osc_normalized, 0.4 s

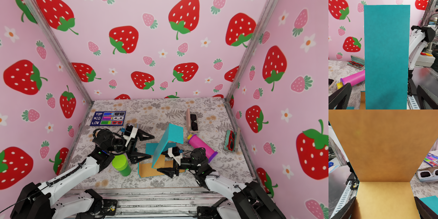R 182 -15 200, 2 100 -4, 99 -3 -14, 80. L 205 33 314, -1 -100 5, -99 2 15, 96. Camera -77 -64 900, 64 6 -76, 7 -100 -2

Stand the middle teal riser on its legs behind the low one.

[0.000, 0.000, 0.000, 0.000, 0.000, 0.000, 0.21, -0.016, -0.075, 0.007, -0.014, 0.011, 0.018, -1.00]
